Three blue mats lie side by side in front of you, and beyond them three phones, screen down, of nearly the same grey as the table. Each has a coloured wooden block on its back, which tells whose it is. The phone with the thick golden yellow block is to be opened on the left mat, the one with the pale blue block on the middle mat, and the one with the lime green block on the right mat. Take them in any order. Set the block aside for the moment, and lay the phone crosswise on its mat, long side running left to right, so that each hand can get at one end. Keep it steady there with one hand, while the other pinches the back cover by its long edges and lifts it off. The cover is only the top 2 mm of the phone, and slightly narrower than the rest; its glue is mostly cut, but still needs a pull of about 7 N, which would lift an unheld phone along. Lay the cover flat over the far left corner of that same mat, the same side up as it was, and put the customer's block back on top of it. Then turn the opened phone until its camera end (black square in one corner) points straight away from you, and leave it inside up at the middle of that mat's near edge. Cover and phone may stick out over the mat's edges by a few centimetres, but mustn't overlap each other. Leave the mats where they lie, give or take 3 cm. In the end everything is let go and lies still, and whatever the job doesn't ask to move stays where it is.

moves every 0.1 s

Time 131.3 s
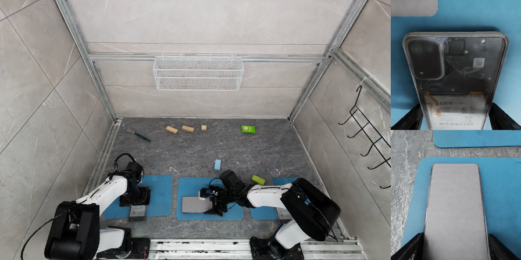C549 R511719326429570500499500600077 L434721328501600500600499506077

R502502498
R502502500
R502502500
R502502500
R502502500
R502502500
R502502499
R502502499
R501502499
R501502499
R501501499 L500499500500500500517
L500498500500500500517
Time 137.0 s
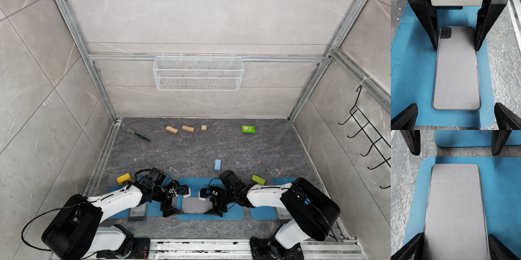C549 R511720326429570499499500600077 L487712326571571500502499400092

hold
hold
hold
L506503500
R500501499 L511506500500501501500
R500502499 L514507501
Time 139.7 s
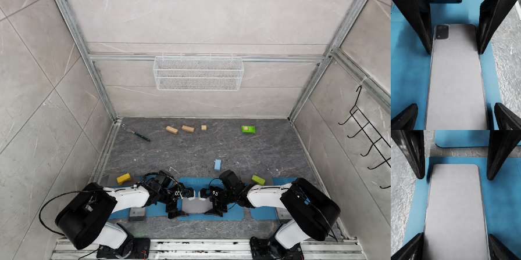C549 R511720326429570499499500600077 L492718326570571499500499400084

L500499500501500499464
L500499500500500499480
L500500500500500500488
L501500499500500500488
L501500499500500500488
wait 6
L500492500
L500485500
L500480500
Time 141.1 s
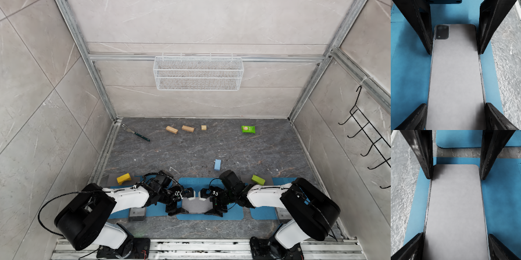C549 R511719326428569498498501600077 L491718326570572499500499400069

L500476501
R501502504502502498490 L502478503
R503503505504502497490 L503480505503502497490
R504504507505502496490 L505482506504502496490
R504503507505502496490 L505482507504502496490
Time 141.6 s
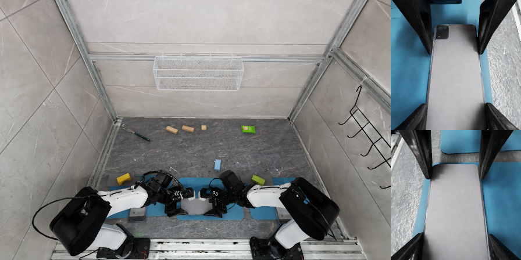C549 R510719324426567495497504600077 L490717324568573498502495400069

R504503507505502496490 L505482507504502496490
R504503507505502496490 L505482507504502496490
R505504507504502496490 L506483506505503496490
R505504506504502496490 L507485506505503495490
R504502504502501498490 L505490504503502496490
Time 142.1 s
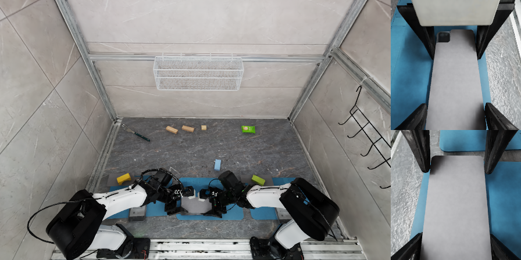C549 R509719324428569497497501600077 L491712325569572499500498400069

R504501504 L504496503502501497490
R503501504 L500505500
R503501504 L499507500
R503501504 L499507500
R503501504 L499507500
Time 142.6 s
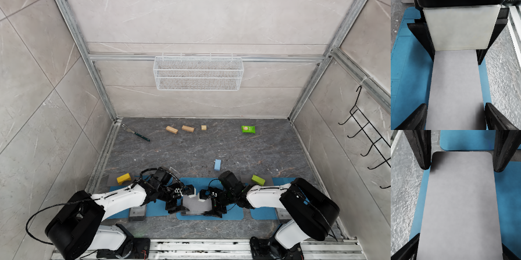C549 R510719324428569497497501600077 L493711326571570499499500400069

R503501504 L498506499
R503500504 L497506499
R503500504 L497505499
R503500504 L497505499
R503500504 L497505499
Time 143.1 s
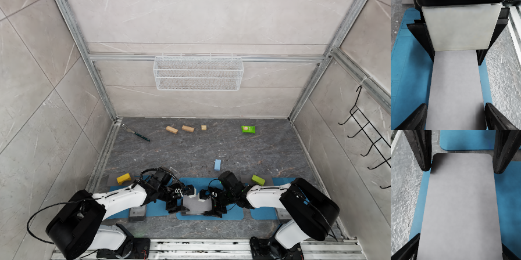C549 R510719324428569497497501600077 L493711326572570499498500400069

R503500504 L497505499
R503500504500502499517 L497504499
R503499504500502499517 L497504499
R502499504500501500514 L484504499
R502500509502503499500 L471503498
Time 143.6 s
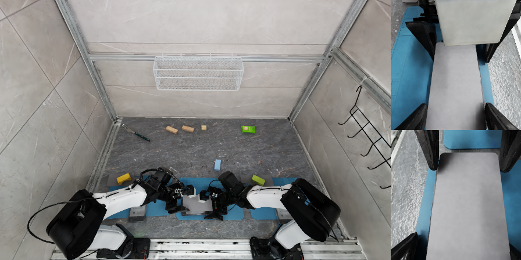C549 R510719323429570495495502600091 L491712326572570499499500400069

R501486510502503500500 L464503502
R501473509502503500500 L463501505
R502466512501508499500 L475499517
R499462516500511499500 L488497523499503500490
R492461526502516501500 L500494529499505499490
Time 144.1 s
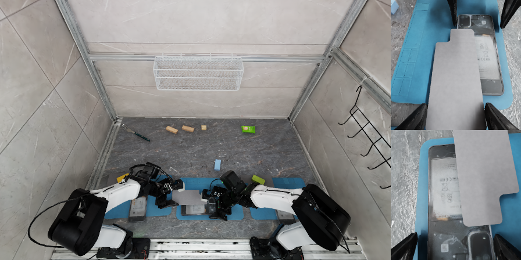C549 R517719324440580500507505600092 L480714335568573503505500400069

R486461533504518503500 L503492532499505497490
R485460535505520504500 L503491532499505496490
R484456537506521504500 L504492531499505496490
R482448538506521505500 L505496528498505495490
R479444536506519506500 L505499524498505495490
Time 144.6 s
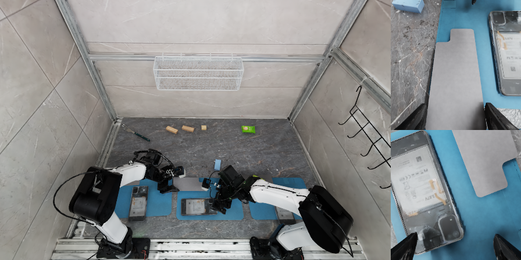C549 R522715333457589514535502594092 L480715351567574504504502400069

R477449529506514509500 L505498514497504495490
R478458525506512510500 L505501508497504495490
R479466522505510510500 L504504505498503496490
R477467523505509511500 L503507505498503496490
R473466524506508512500 L503508506499502497490
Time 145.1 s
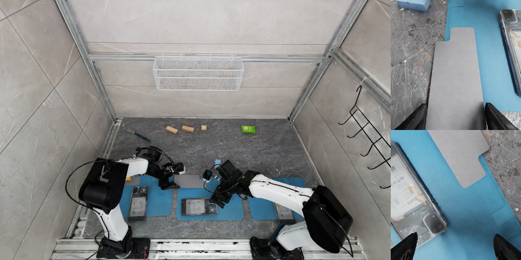C549 R524711337468592521552499586092 L480719355570571501502499400069

R471468522506505513500 L503506506
R471470522506505513500 L502503504
R470470522505505513500 L501501503
R470470524505506513500 L500501502
R470470525506506513500 L500501502
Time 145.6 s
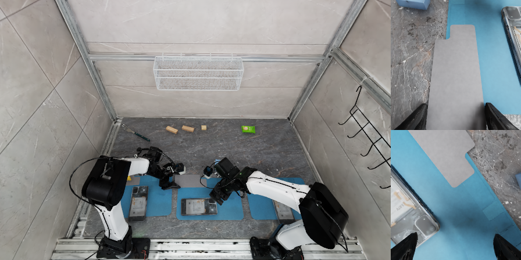C549 R526710340475594523561497579092 L481720356571570501501500400069

R470470525506506513500 L500502502
R470471522506504513500 L500501501
R469471520506501515500 L500501501
R468472518507499516500
R468472517507498516500
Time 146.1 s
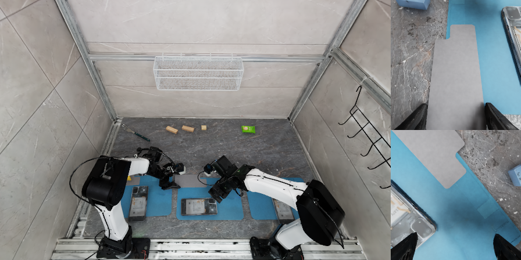C549 R526710342478595523566496575092 L481720356571570501501500400069

R467472517507498516500
R467472517507497516500
R469474516507497515500
R474480512506497513500
R481486508505498510500
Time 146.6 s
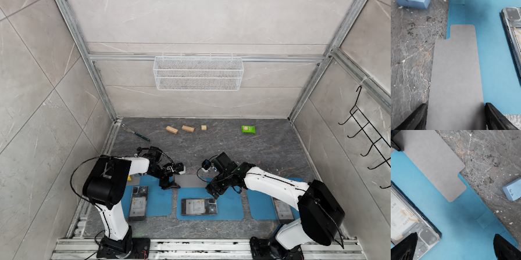C549 R521706345470592526565499576092 L481720356571570500501498400069

R487490506504498507500
R491492505503499505500
R496494503503500503500
R498495502
R500497501
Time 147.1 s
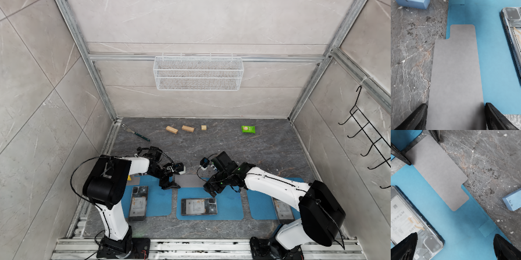C549 R518703346465589529564501577092 L481720356571570500501499400069

hold
R503502500
R503502500
R503502500
R503502500
R503502499
R503502499
R502502499
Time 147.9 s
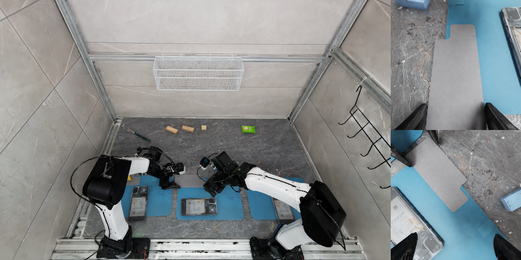C549 R518703347465589530565500576092 L481720356571570500501499400069

R502502499
R504502506497506497464 L500500501500500501525
R507503512495513495464 L500500501500500501525
R508502519492519493480 L500500499499500500518
R509503523491522493500 L499502491495500499500
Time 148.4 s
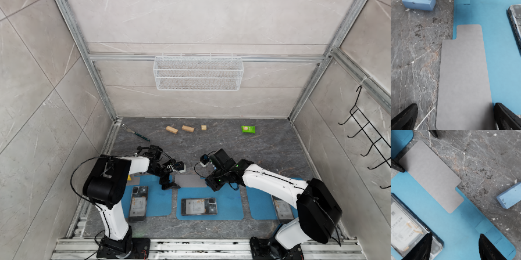C549 R518702350470591530572501570057 L481720359571571503501503400092

R512508523490524492500 L500490490495500499500
R516511522489525492500 L501477489495500499500
R516516520488525492500 L508471481496500499500
R515518520488525492500 L515465474497500499500
R516519520488525493500 L523465469499500497500
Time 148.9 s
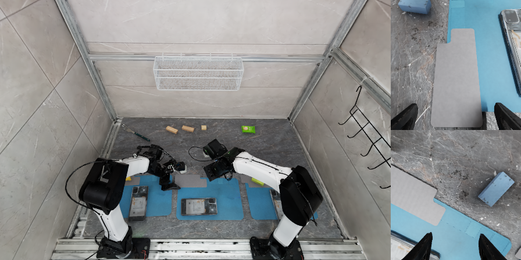C549 R520704359484595527589502546057 L482715355568573502500503400092

R516519519487525493500 L526473463497500496500
R516519519487525494500 L525482461495498496500
R516519518487524495500 L525486465496497496500
R516518517487524495500 L527485468498496495500
R516516516486524496500 L528484471499496495500
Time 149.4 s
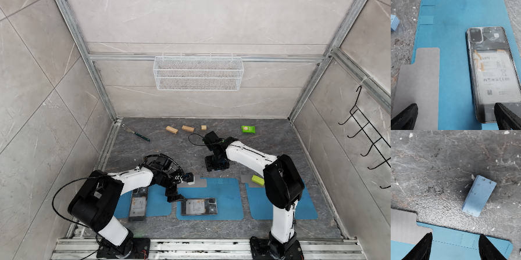C549 R523709369494598518598502518057 L491714339567574498497499400092

R514513513486522496500 L529485472499496494500
R513512507487518497500 L528486475499496494500
R511511499489512497500 L521486483499496494500
R509511495490509498500 L518487487500495494500
R507510496491507498500 L517487489500496494500
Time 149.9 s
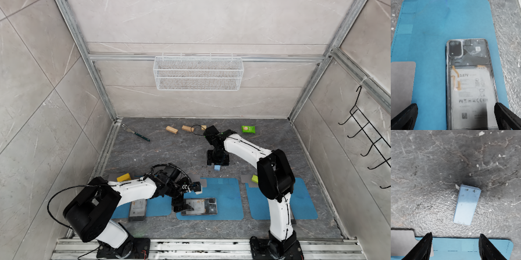C549 R526710374498599512600502499057 L498715330566575498498499400092

R506510498492506498500 L517489487500497494500
R507511499492505498500 L516488489500498493500
R507511497493504498500 L513487494500497493500
R507511499492506498500 L511486497500498493500
R507511501491507499500 L510485499500498493500
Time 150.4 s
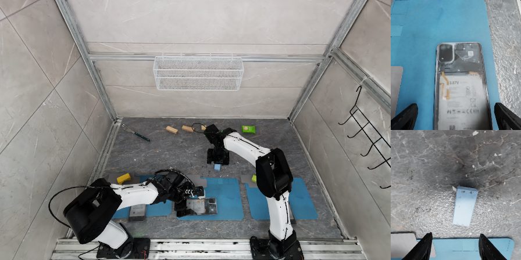C549 R526710375498600509600502493057 L500716327566575499500499400092

R507512504491509499500 L508486499500499493500
R509513503490509499500 L507487498500499494500
R509513502490510498500 L507488498500500494500
R508512499491507498500 L507488498500500494500
R507511495492505498500 L507487497499500494500
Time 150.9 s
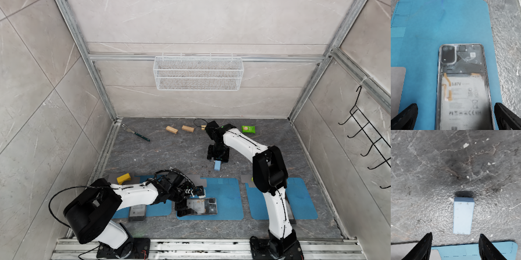C549 R527711379498600506599503483057 L501716327567575500500500400092

R506510493492503498500 L507488497499500494500
R506510493493502498500 L507488496499500494500
R505510495494501498500 L507488496499500494500
R506511495494501498500 L506488497499500495500
R505509496495501499500 L505489498499501495500
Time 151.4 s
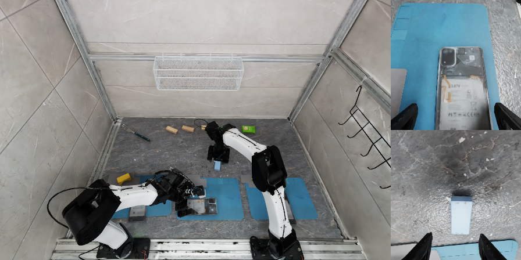C549 R528712378499600502598501482057 L502715327568573501501500400092

R503506497496500499500 L504492498499501496500
R501501498 L503496498
L501498499
hold
hold
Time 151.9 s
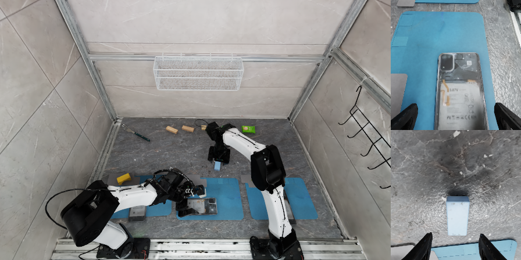C549 R529713378500600500598500481057 L503713326571571500501499400092

hold
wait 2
R502504504501500500500 L503505498
R504508508 L506509495500499501500
R505510510501501500500 L507510494500498501500
R505513509 L504514497
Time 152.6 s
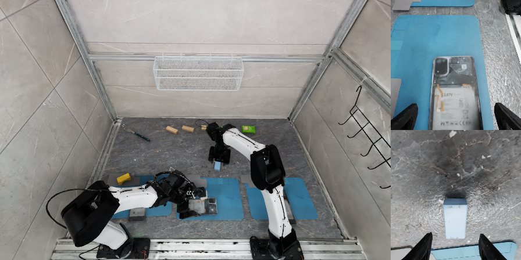C549 R530715378500600499598500480057 L504713324572570499499499400092

R503512507 L501516503500497502500
R500510505 L499517505501497502500
R500511503 L499516505501497502500
R501513501 L499514504501498502500
R502514499 L499513505501498502500
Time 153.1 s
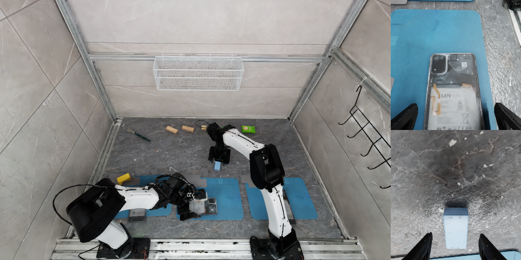C549 R530717380499600500598501479057 L505717324572569499500498400092

R502515499 L499513504501498502500
R502512499 L499511504501498503500
R502510499 L498510504501498503500
R502508499 L499508504501498503500
R502507499 L499508503501498503500
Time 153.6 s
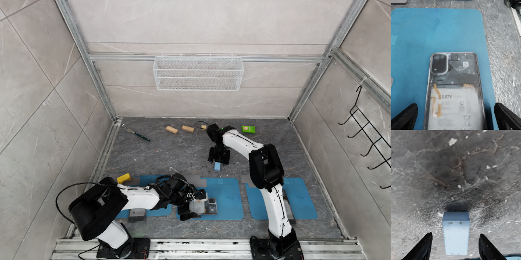C549 R530718380499600500598501479057 L505718324572569500500499400092

R502507499 L498508503500498503500
R502507498 L498508503500498503500
R502507498 L498507502
R502504499 L499504502
R501502501
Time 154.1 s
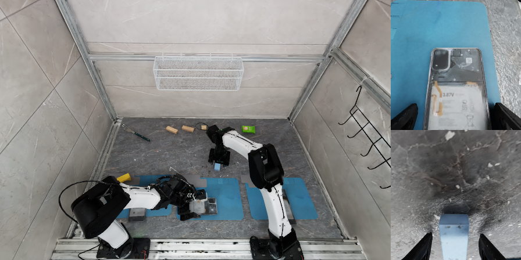C549 R530720379500600499598500480057 L504720325570571501502499400092

hold
hold
hold
hold
R501499500500500500461 L501500499500500500464
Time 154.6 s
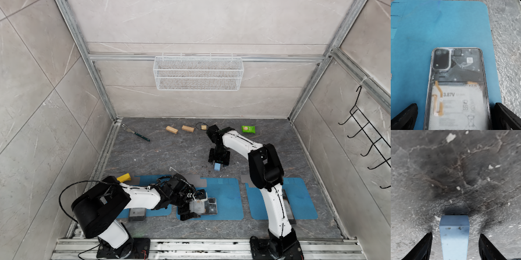C549 R530720380500600500598500480048 L504720325570571501502499400084

R501499500500500500461 L501499500500500500464
R501499500500500500479 L500499500500500500480
R500499499500500500490 L500500500500500500480
R500499499500500500490 L500500501500500500480
R500499499500500500490
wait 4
R499485500 L500487500
R499471500 L500475500
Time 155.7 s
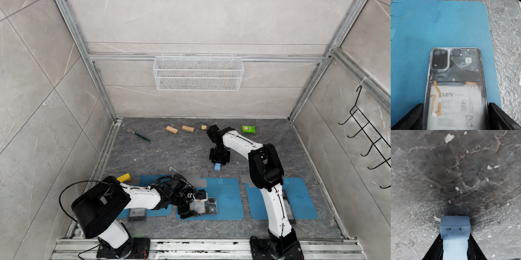C549 R530720379500600499598500480028 L504720325570572501502499400077

R488465494501495500490 L500475500
R476463489502491501490 L501478501
R468471481501487501490 L504483502502501497490
R460474475501484501490 L504487502502501497490
R457476476502483502490 L506485503502501496490
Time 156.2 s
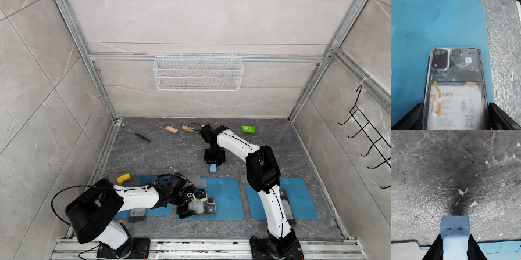C549 R522715374501600497600499492028 L503718324567574500503497400077

R458479478503483502490 L507484504503501495490
R460481479503483502490 L507484504503501495490
R460484479502483502490 L506487503503501495490
R460487479502483502490 L504492501501501497490
R460491478502483502490 L503497500
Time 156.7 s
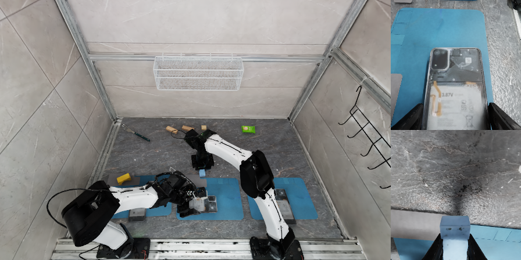C549 R506710365499600500599501514028 L504714325569572501503499400077

R463500478500484500490 L503498499
R468505480500486500490 L502499499
R473507485499488499490
R482510490500492500490
R486510496500495501490
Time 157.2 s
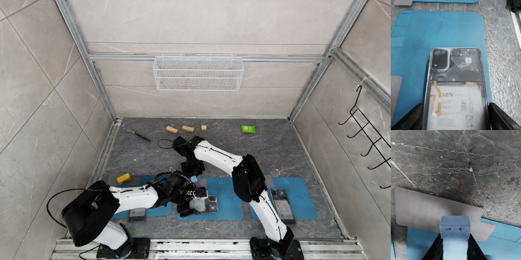C549 R496712358500600499596500529028 L504714325570572501502499400077

R490511498501497501490
R492513497
R493515496
R492515496500497500490
R492513497
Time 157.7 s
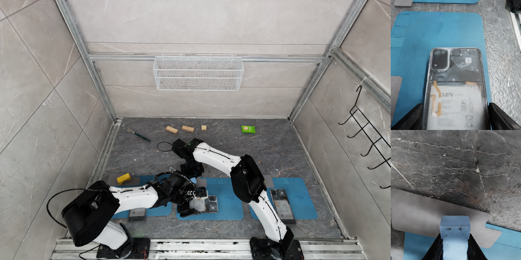C549 R495716358500600500595500531028 L504714325570571501502499400077

R492512497
R494511497
R494508497
R494506497
R494505497
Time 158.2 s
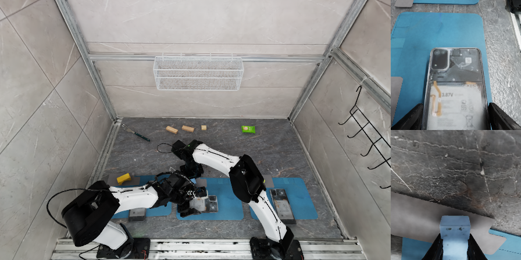C549 R495718358500600500595501531028 L504714325570571501502499400077

R495505497
R495504497
R496504497
R497502499
hold
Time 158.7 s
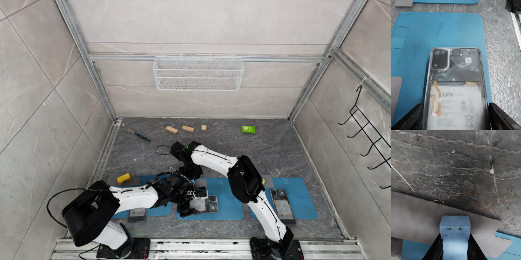C549 R494719357500600499595500532028 L504714325570571501502499400077

hold
hold
hold
hold
hold
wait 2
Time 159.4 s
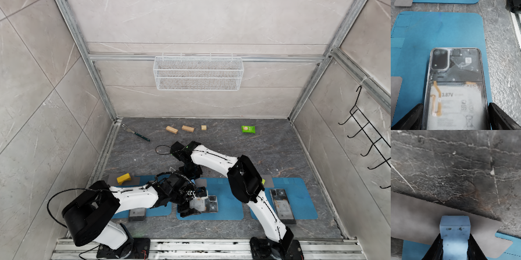C549 R494719357500600500595500533028 L504714325570571501502499400077

hold
R500498500500500500529 L501500500500494500490
R500498500500500500529 L503499500500489500490
R500498500500500500519 L503499501500484500490
L503497503501480500490
